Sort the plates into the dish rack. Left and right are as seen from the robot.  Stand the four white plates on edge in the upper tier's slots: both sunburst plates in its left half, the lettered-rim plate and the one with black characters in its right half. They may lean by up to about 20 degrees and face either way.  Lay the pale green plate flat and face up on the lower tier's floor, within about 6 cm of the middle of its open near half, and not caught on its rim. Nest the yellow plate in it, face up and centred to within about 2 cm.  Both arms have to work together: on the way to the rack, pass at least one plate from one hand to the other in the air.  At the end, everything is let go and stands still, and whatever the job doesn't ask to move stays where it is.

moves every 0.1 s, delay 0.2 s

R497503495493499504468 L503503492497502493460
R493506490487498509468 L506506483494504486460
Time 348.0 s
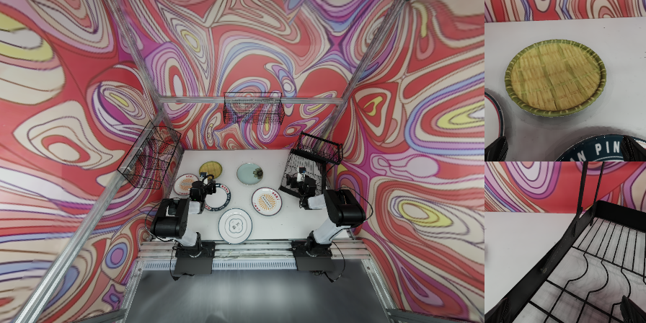C550 R586698387489529595599502511092 L442704375502545589600500497092

R487497486483497514483 L506504473493504479460
R483485485483497517500 L503500468493504475477
R478481483482496519500 L503499465493504473487
R475484480480496519500 L505500463493504472500
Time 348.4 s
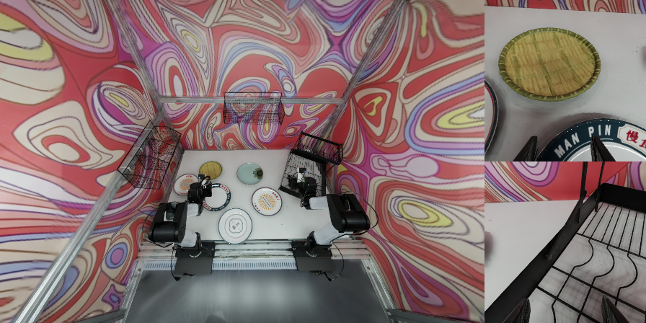C550 R584698384485539591599513511061 L442705368510548587599485497032

R470491476478495519500 L508503461492505471500
R469492473476495519500 L510503460491505470500
R469491471475495519500 L509503461491505470500
R469489469475496520500 L510503460491505470500
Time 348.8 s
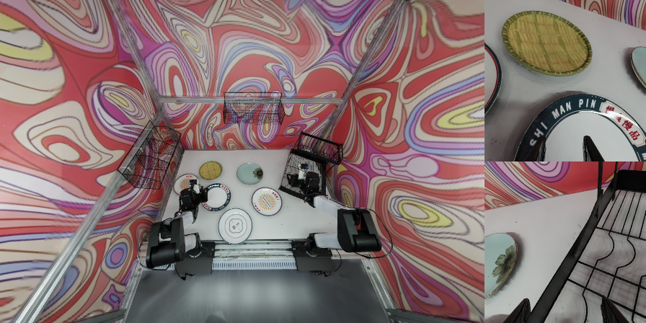C550 R577691379474550583594531511061 L440704357521548585592461500031

R468487467475496520500 L511505459489505470500
R468486466475496520500 L512505459488505469500
R468484467475496519500 L512504463487504470500
R468481468475496519500 L512504466485504471500
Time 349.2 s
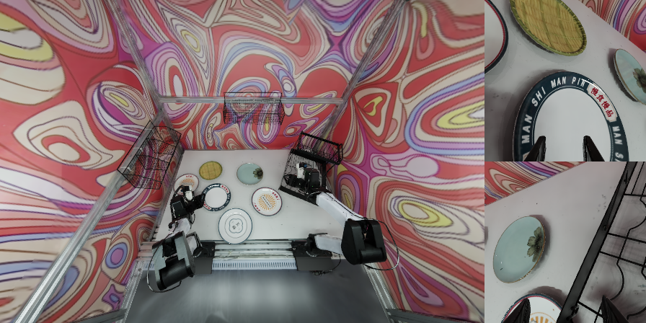C550 R569687371462561569587549505061 L438704347532547582579438505031

R467479469477496518500 L511500473485504475500
R467478470478496517500 L507495480486504478500
R468478474480496515500 L505496484486504480500
R471478479483496513500 L503498485486504481500
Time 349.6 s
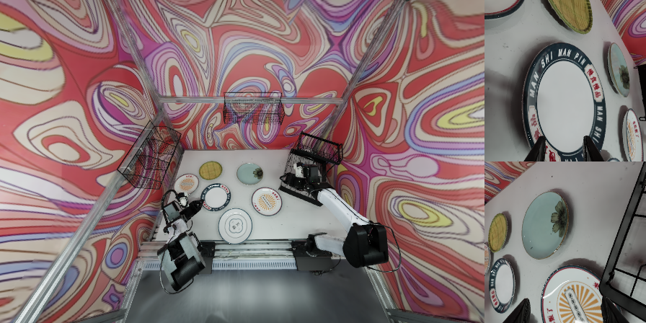C550 R560681364449567554578563496061 L438706338542551576561423518031

R479485485487497510500 L505498489490504486500
R482490489489498508500 L504498491492504488500
R483492492490498507500 L502498492492503488500
R484490495494498506500 L500498495494502490500
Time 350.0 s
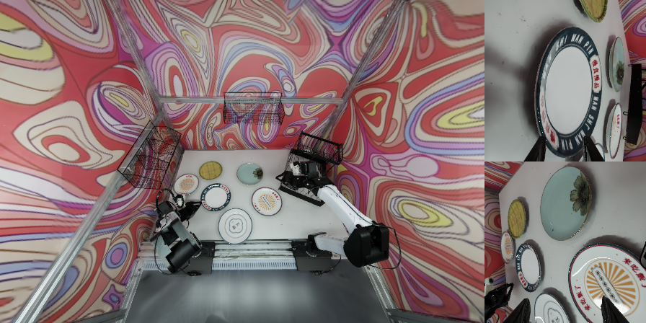C550 R554676360441568544571569489061 L437708335550555567550418530031

R485491497496497505500 L500499496495502491500
R487493498497498504500 L501500497496502492500
R489494499498498503500 L500499497497501492500
R490494499498498502500 L499499498498501493500
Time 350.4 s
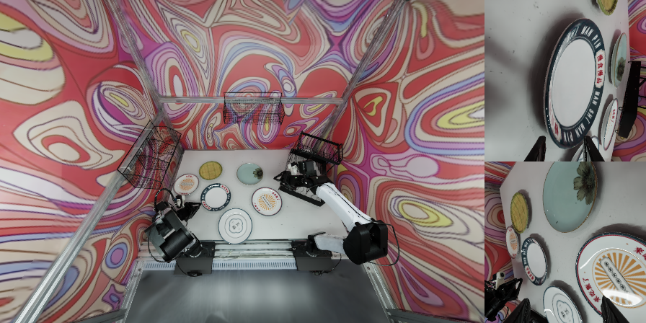C550 R550676359439568539569571485061 L436710334555556562543417537031

R491494500499498502500 L499500499498501494500
R492494501 L500499499499501495500
R493495500 L501499499499500495500
R494494500 L502499499500500496500
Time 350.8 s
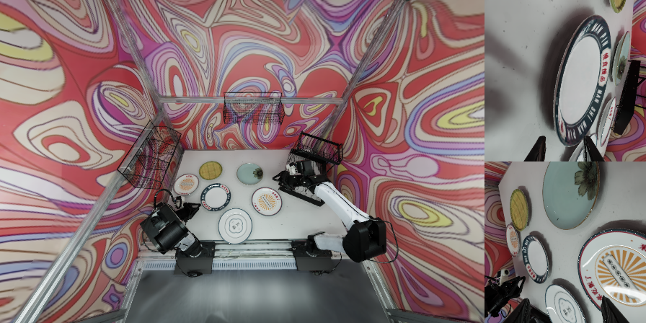C550 R549677359438569538569571484061 L435712334557556560540417539031

R494493500 L502499499500500496500
R494493500 L502498500500500496500
R495493501 L501497500501500497500
R496493501 L501497500501500497500
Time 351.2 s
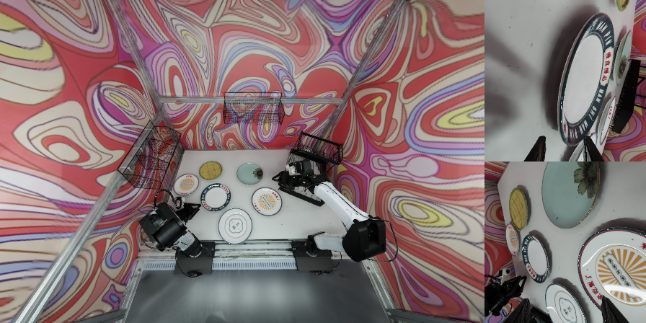C550 R548677359438569537569571484061 L435713333558556559539417540031

R497495501 L501496500
R498497500 L501496500
L501496500
L501496501
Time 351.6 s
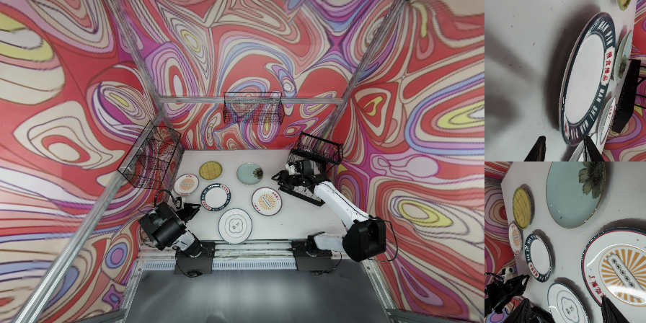C550 R547675359437568537568572485061 L435713333558556559539417540031

L502496501
L502497501
L501498500
hold
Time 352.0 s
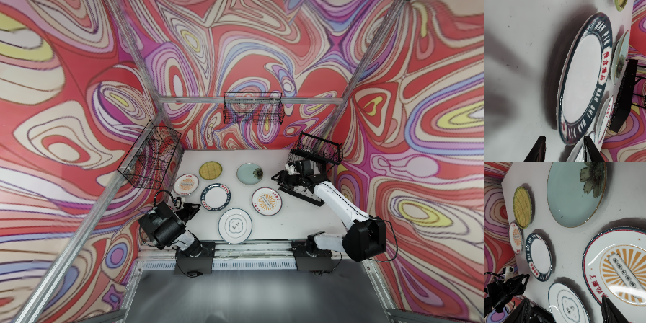C550 R547675359437568537568572485061 L435712333559554560537416539031

hold
hold
hold
L503506507
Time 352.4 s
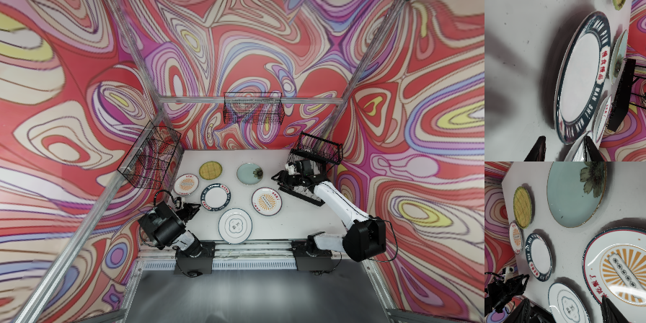C550 R547675359437568537568572485061 L436712333560554560536416539031

L506513513501498501500
L512518516
L517522516499498499500
L513518516
L508514515
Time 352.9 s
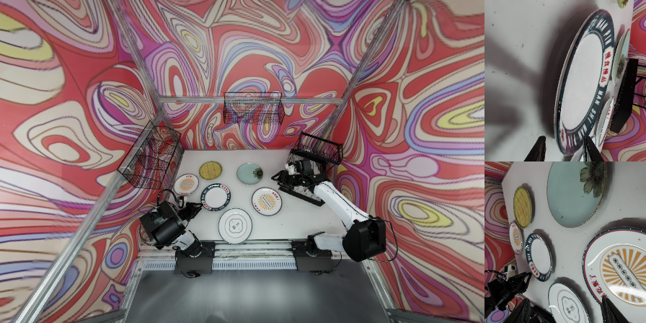C550 R547675359437568537568572485061 L440716336561554558537416539031

L502509512501497501500
L500507508
L500506505
L501505502
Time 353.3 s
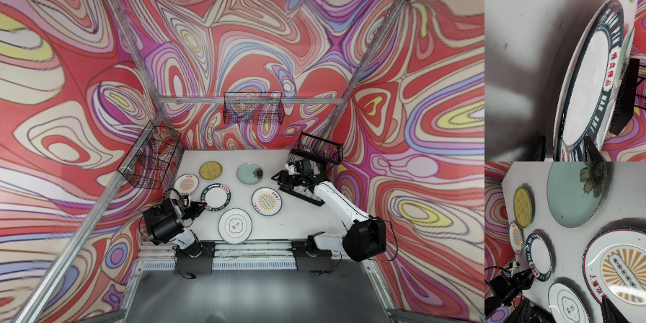C550 R547675359437568537568572485061 L442718340561553560536415539031

L502506500498499501491
L501506499498499501491
L502506498498499501485
L501506498498499501489
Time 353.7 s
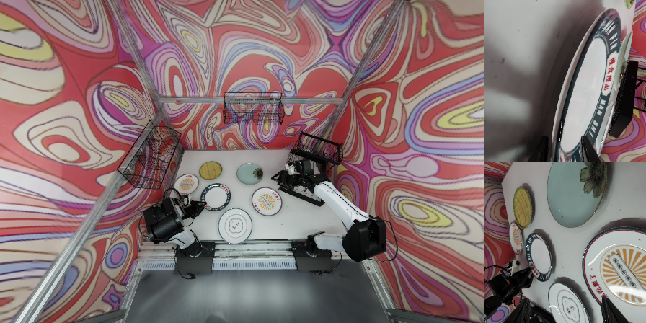C550 R547675359437568537568572485061 L442718340560552560536415539022

L506508492494500498483
L509507488491500495488
L508491491493500495495
L506476493494499495495
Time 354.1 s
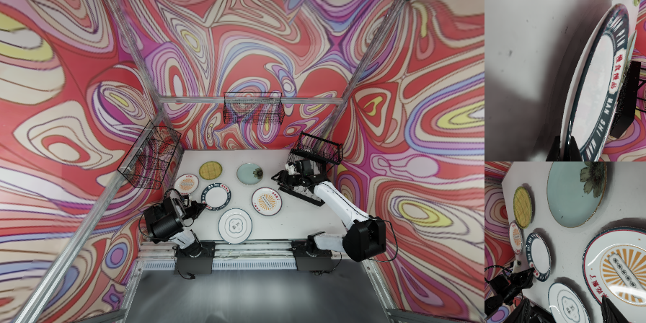C550 R547675359437568537568572485061 L443720340560554559536416540006

L505458506501500497495
L503443521510501498495
L516452527511505495495
L529468525508507491495
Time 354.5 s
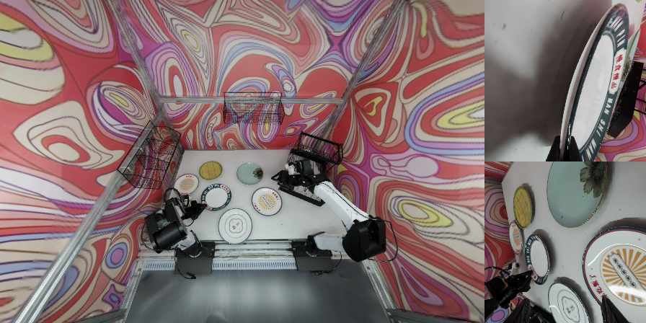C550 R547675359437568537568572485061 L444711341559556558537417543006

L540477520505509489495
L541476521506509491495
L538471524508508492495
L537468527510508494495
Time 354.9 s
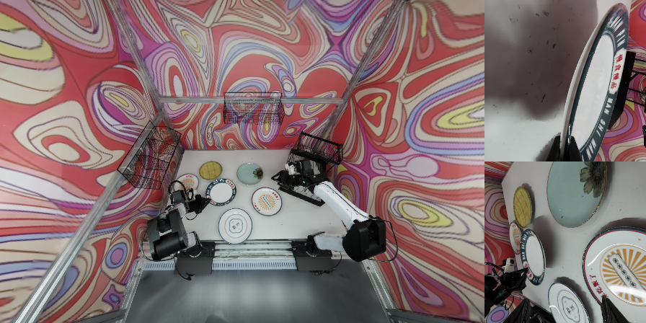C550 R547675359437568537568572485061 L454708344567553552536416540006

L523471525511504495495
L523470527512504496495
L527468530513504496495
L536466532513507496495
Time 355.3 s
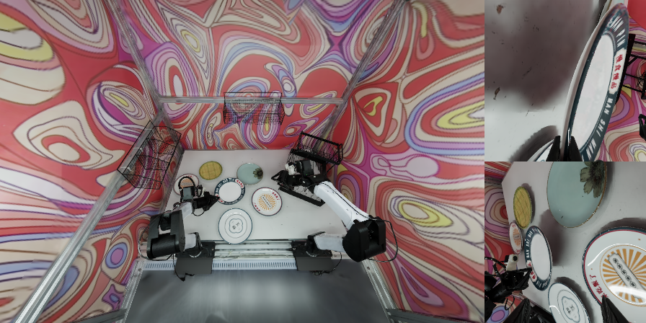C550 R547675359437568537568572485061 L466706347573551546535415539006

L540463533514507494495
L538461535515506494495
L538459535516505494495
L540458534517505493495
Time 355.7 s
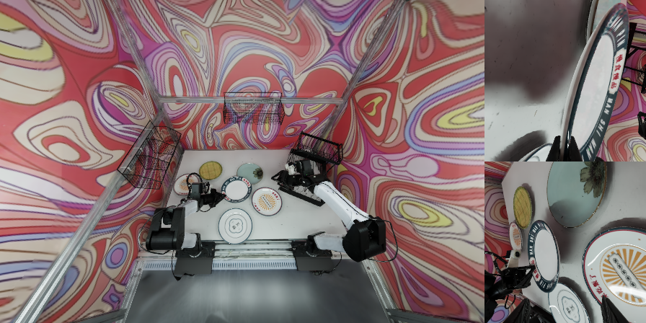C550 R547675359437568537568572485061 L477705350577550540537414537006

L541458533517504493495
L529461529516503493495
L526461528516502493495
L525461527517502493495
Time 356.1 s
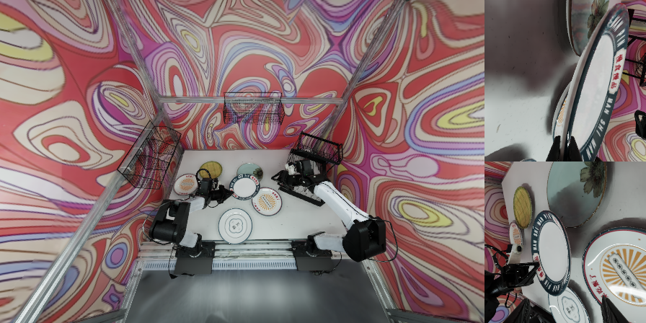C550 R547675359437568537568572485061 L489703354580548536537413533006

L524462527517502494495
L525462524517504493495
L521461523517503493495
L519462523517502493495
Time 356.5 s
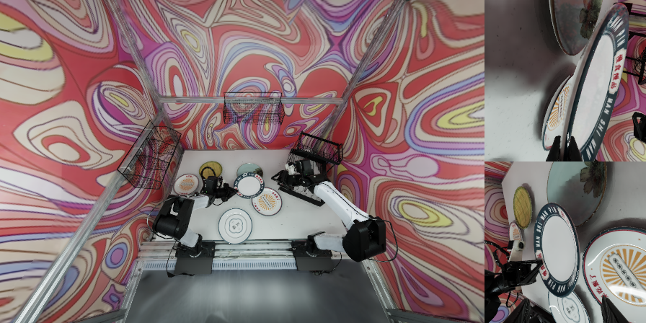C550 R547675359437568537568572485061 L494702356581546535536412532006

L516462521516502494495
L515462521516502494495
L515462521516502493495
L515464520516502493495
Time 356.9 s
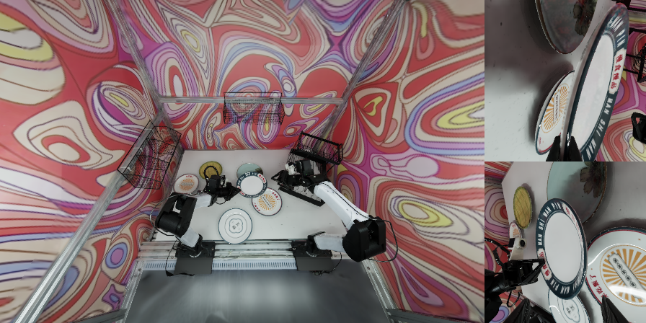C550 R547675359437568537568572485061 L497701358582545534536412531006

L514465519516502494495
L513464519516502494495
L512462520516502493495
L512463520516502493495
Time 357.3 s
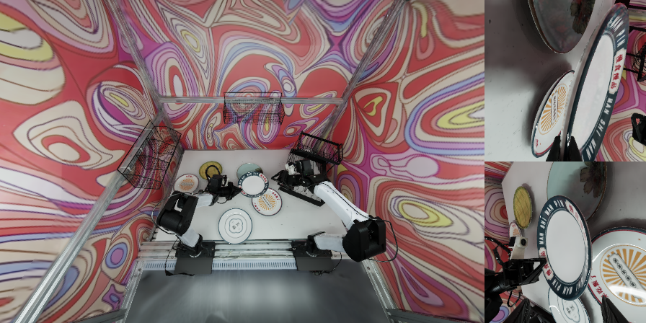C550 R547675359437568537568572485061 L500701358583545534536412530006

L510464519516502494495
L510464518516502494495
L509463518516502494495
L508464517516501494495
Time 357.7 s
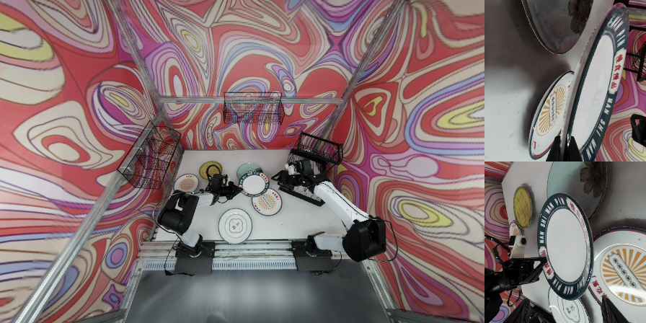C550 R547675359437568537568572485061 L500701359583545533536412530006

L508465517516501494495
L508465516516502494495
L508466516515502494495
L506471512513501495495
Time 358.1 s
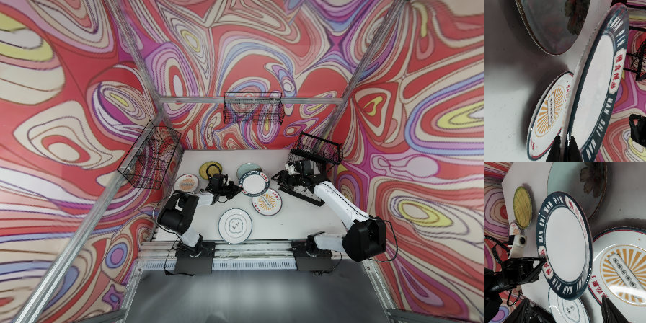C550 R547675359437568537568572485061 L501698361583542535535410527006

L504479507510501496495
L502487502506501497495
L501491500504501498495
L501494499
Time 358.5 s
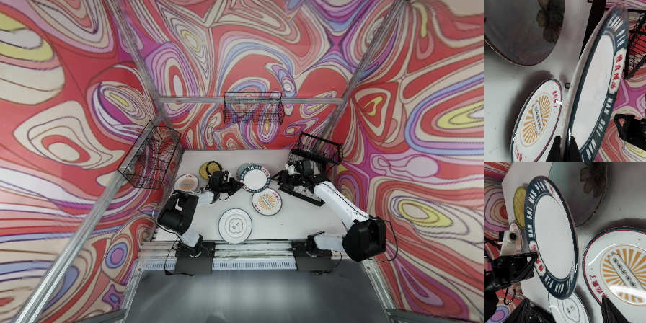C550 R547675359437568537568572485061 L502693364585537538532407519006

L500497498
hold
L499502498
L499504498
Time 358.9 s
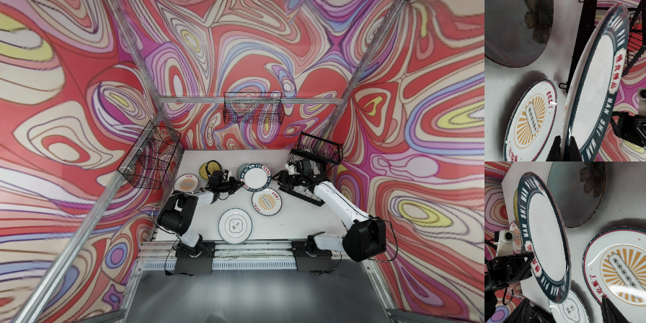C550 R547675359437568537568572485061 L503691364586535539531406516006

L499504498
L499504498
L499504498
L499503498
L499502499
hold
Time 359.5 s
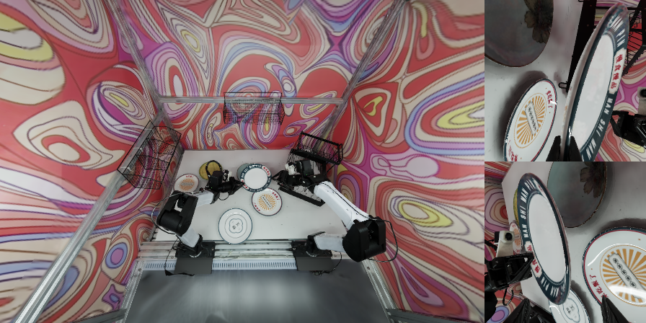C550 R547675359437568537568572485061 L502692363586535538531406516006

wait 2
R495506507501501500500
R489511514503502500500
R484519515501501500500
R484525512
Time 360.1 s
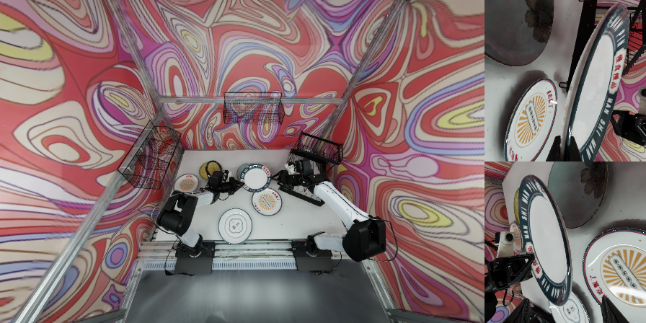C550 R545675360436567538568572487061 L502691363586535538531406516006

R488525507497501499500
R491522504497501499500
R494516503
R496514502
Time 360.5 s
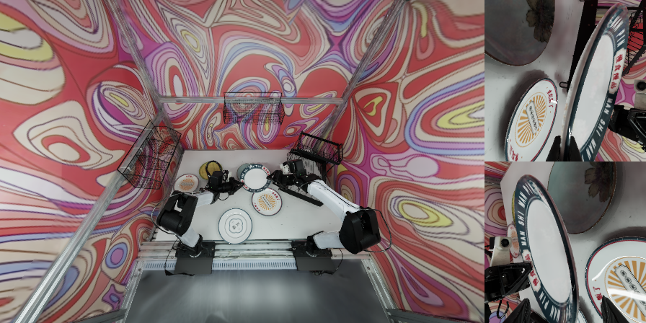C550 R540681363437568538569572487061 L502692363585535538531406517006

R499513500498501499494
R500513499497501499494
R501512498497501499485
R500511498497501499488
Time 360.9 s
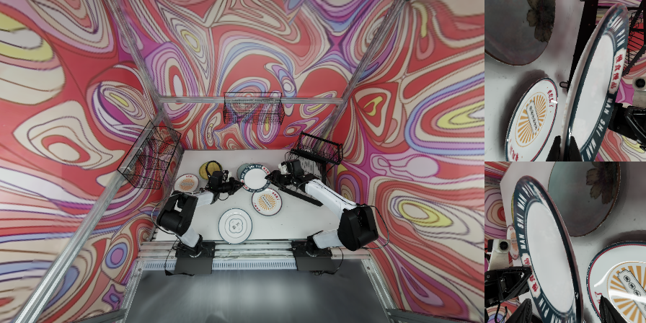C550 R539682364437567538568572487052 L502692363585535538531406517006

R500511497497501499483
R501511497497501499489
R501511498498501500483
R501511498498500500488
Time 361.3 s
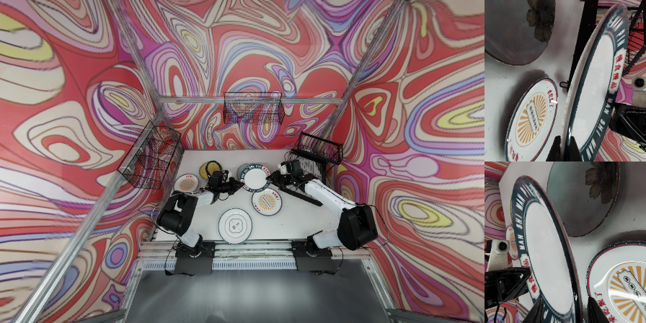C550 R539682364437568538569572487033 L502692363585535538531406517006

R501510498498500499483
R501506499498500500488
R500502500499500500484
R500501500500500500490
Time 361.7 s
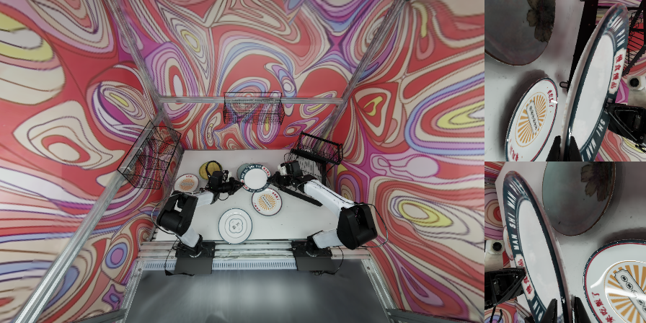C550 R539685364437569537569571485011 L502692363585535538531406517006

R499500499500500501495
R499500499500500500495
R499500499500500500495 L501501500500501500519
L501500500500501500519
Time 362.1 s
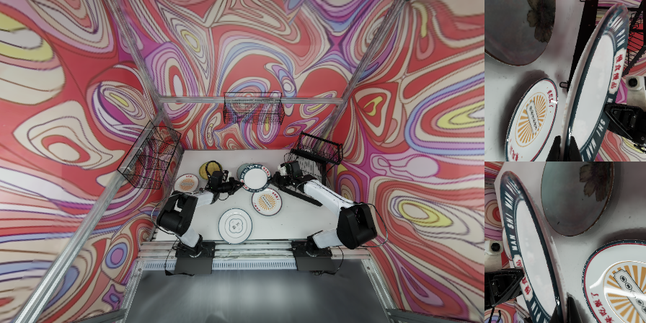C550 R539685364437569537569571485006 L502692363585535538531407517006

L500502495499503501515
R501498501 L498506491497504502500
R503501499500500498496 L487505482496505503500
R505504497499500497496 L477504474495507503500
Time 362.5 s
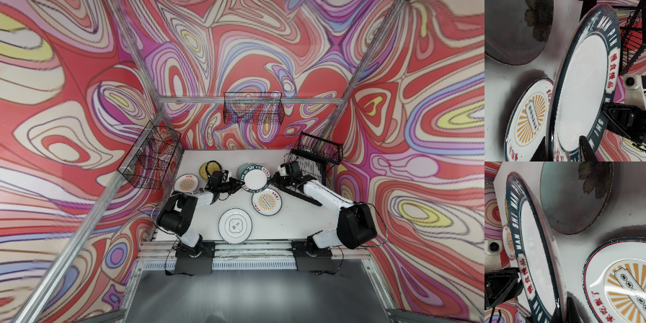C550 R539686363437569536568571484005 L502691363586535538531406516024

R514497497500502494496 L468505467496510504506
R524491498501504491496 L464508464496512505506
R531478499504506490496 L467519462494515508500
R531457504510506494496 L472533459489517510500
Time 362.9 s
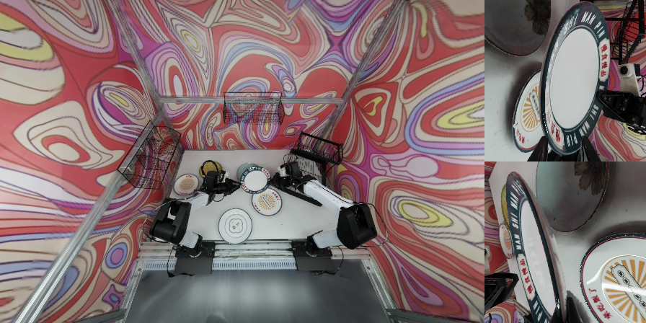C550 R542689361442575534573565480005 L494685358588534535533406507030

R525445510514505497496 L480536462487515509500
R523437514517505499496 L481534461487516509500
R523438513516505498496 L480535459487516509500
R522446510514504498496 L481532462487514508500
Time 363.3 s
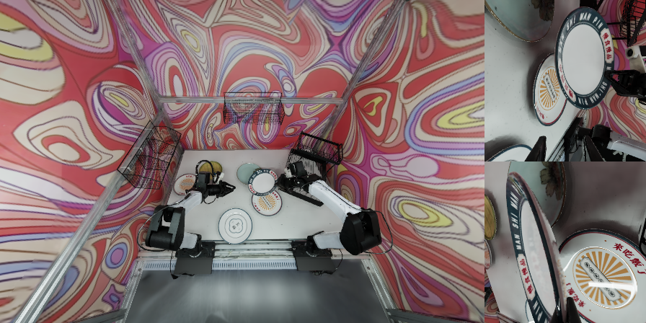C550 R552682360453579540578558476005 L486689350588541522543410499030

R524446508514505497496 L481532458486516507500
R526444508514505497496 L481531454486517507500
R524446508514505497496 L483527457486516506500
R526443509515505497496 L482525455487517506500
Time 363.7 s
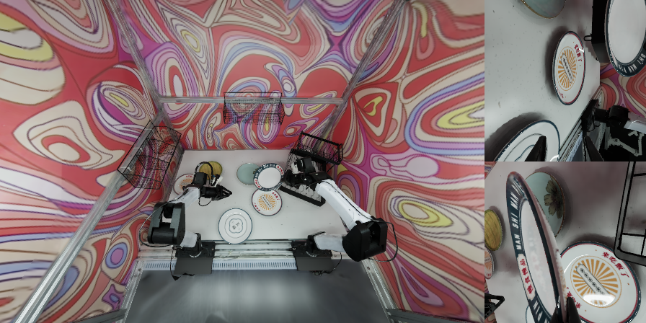C550 R560674361461580546580554474005 L481695344587549511549413492030

R527442508516505496496 L480524454488519506500
R524446506515505497496 L481523458488517506500
R526443506516505496496 L480522456487518505500
R527441506516506495496 L479521454486520505500
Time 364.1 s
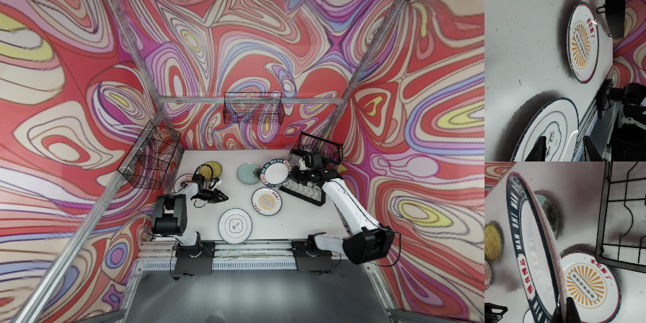C550 R568666363469579552582551472005 L476700339585553501552416482030

R525445507516505496496 L480517458485518504500
R527443507517506495496 L480515458483517503500
R529443505517506495496 L480512458483516502500
R526445504516506495496 L483510460482513501500
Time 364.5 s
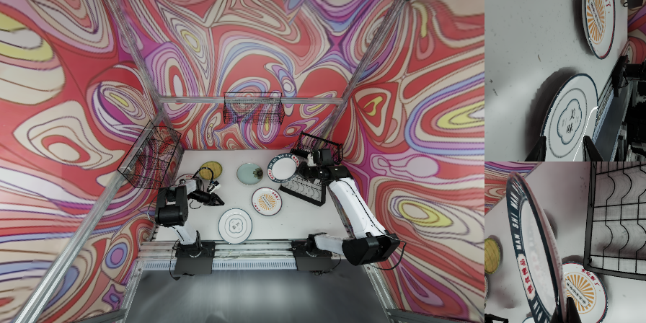C550 R575657364477578558583547470005 L470705334581558489553420472030

R527442505517506495496 L486508462481511501500
R528441505517506494496 L488506464481510500500
R526445505516506495496 L490504467480508499500
R529445507517507493496 L492503468480506499500
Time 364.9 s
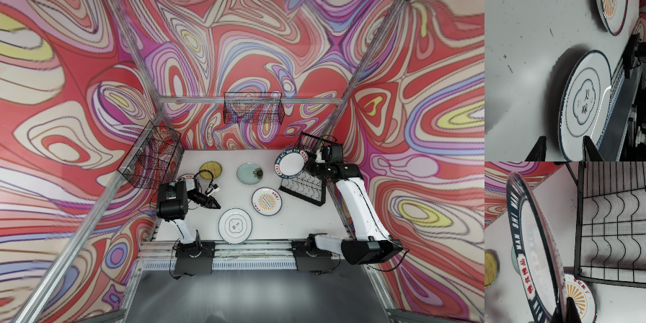C550 R584648364486575564584543468005 L465710331577560480553422466030

R530446508516507493496 L495501469480505498500
R527451508514507493496 L497499470480504498500
R530450511515508492496 L498498470479502498500
R532450511515508491496 L499497471479502498500
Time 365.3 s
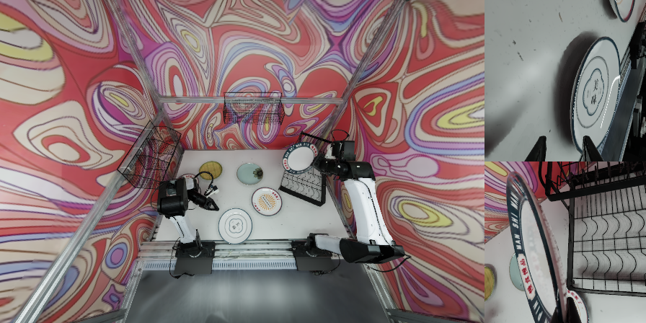C550 R592638365495571570585540465005 L463712330576561476552422464030

R528455510514507493496 L500496471479501497500
R531453512515509491496 L501496471479501497500
R534451513515510489496 L501496472479500497500
R527456512514508491496 L501495472479500498500
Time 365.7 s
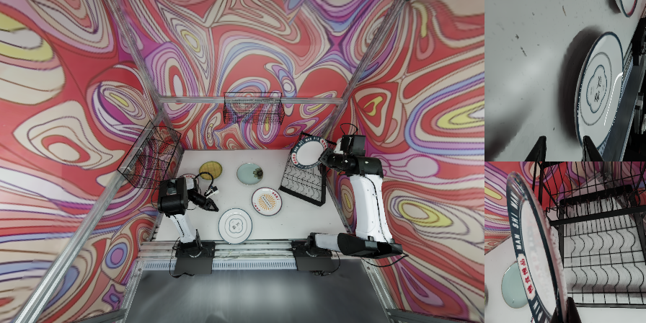C550 R601631367506568573585535460005 L463713329575561475551422464030

R532455515514509489496 L501495472479500498500
R535455516514511488496 L501494473480500498500
R542452521515513485496 L501494473480500498500
R546452523515515483496 L501494473480500498500
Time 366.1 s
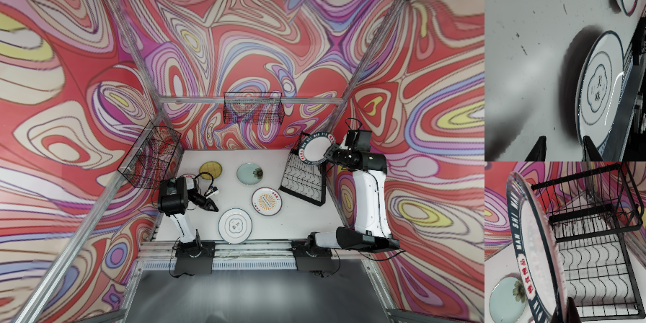C550 R608627371517566573585528455005 L463714329575561475551422464030

R547453524514515482496 L502493474481500497500
R548453526514516481496 L502491477483500497500
R548454526514516480496 L503490481487500498500
R549456525513517479496 L503490484490500498500
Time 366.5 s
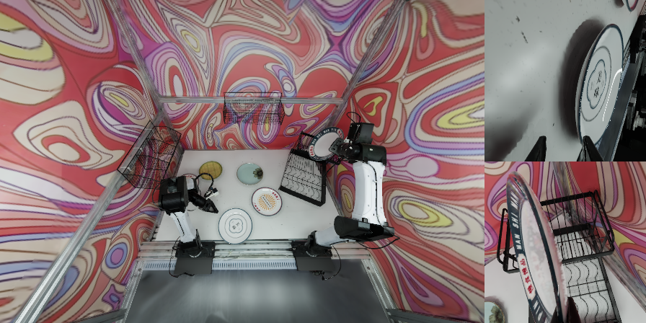C550 R620624377534563569583515446005 L462715326576558470551419471030

R549460525512518479496 L503492488492500498500
R548461525511518478496 L502493493495500499500
R537461517513514483496 L501496496
R533464513512513484496 L500498499
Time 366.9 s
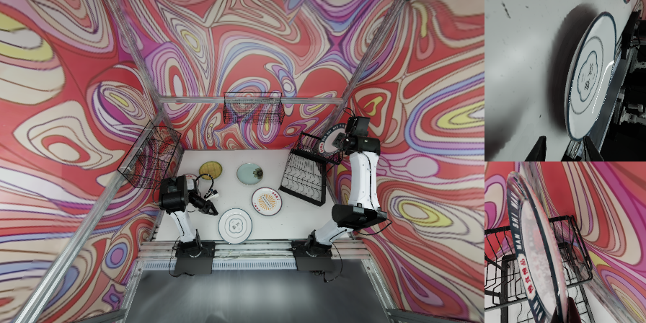C550 R631625386552559562577499437005 L463713323576554465550416478030

R531465511512513485496
R529464510512512486496
R527468511512511488496
R523469509512510489496
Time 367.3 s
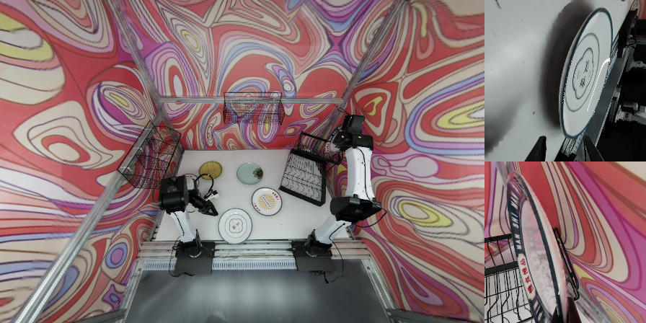C550 R638627391563555555572487432005 L463712322577554464549416479030

R522467506512510489496
R519464504514509490496
R517464504514509491496
R516465503514508492496
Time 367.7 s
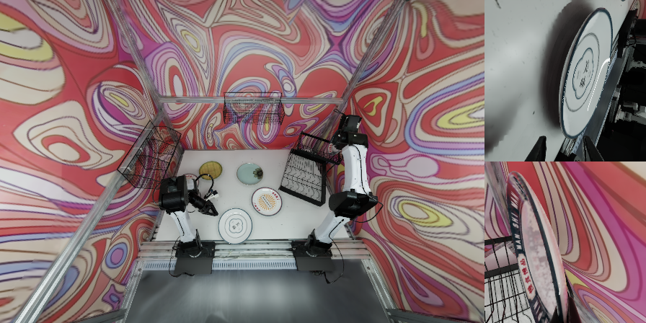C550 R641629393567553551569481430005 L463712322577554464549416479030

R516467504513508492496
R515469504513507492496
R515468503513507492496
R514467502514507493496
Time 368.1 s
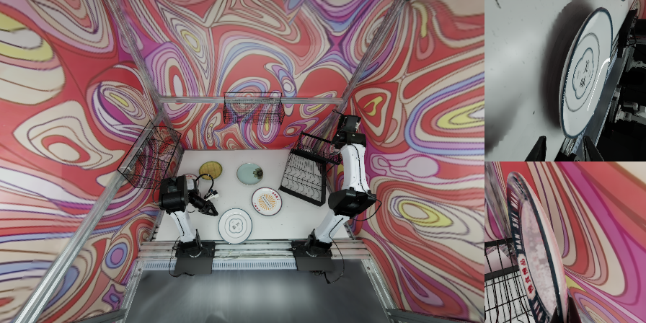C550 R642630395569552549567478429005 L463712322576554464549416479030

R513468502513507493496
R512470502513507494496
R512470502513506495496
R511468501514506495496
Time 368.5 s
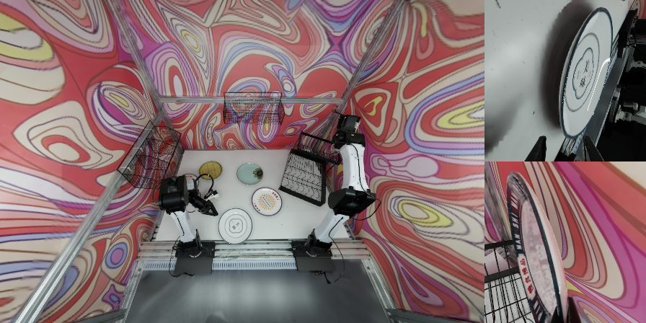C550 R643630395571551549566477429005 L463712322576554464549416479030

R510466500514506495496
R510465499514506495496
R510465499514506495496
R509468499514505495496
